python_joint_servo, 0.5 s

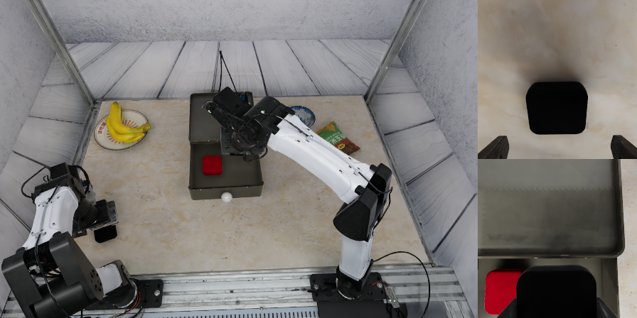R joints 50 108 116 -73 19 44, 322 -11 248, 50 9 -86, 5 -100 -8, 55. L joints 26 70 43 -59 0 6, 175 392 64, 8 2 -100, 34 -94 1, 82. Camera -155 15 867, 57 -3 -82, -4 -100 2
right.servo_j([0.872, 1.881, 2.023, -1.281, 0.333, 0.760])
right.gripper.move(0.055)
left.servo_j([0.457, 1.229, 0.759, -1.026, 0.005, 0.107])
left.gripper.move(0.082)

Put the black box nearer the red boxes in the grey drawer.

right.servo_j([0.873, 1.902, 1.846, -1.190, 0.324, 0.768])
right.gripper.move(0.042)
left.servo_j([0.468, 1.314, 0.633, -0.817, 0.005, 0.115])
left.gripper.move(0.086)
